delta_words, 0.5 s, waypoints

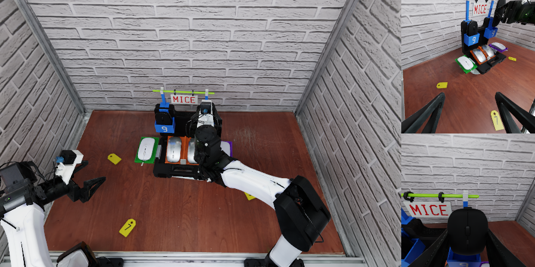R 31 565 553, 7 0 100, 100 -2 -7, 56. L -335 636 358, 57 40 72, 78 0 -62, 91. Camera 881, 1 77 63, 100 -2 0

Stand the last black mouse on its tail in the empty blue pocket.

R left 3 up 4 away 17 tipaway 2 ccw 1 tipleft 1 close 6 L right 0 open 1
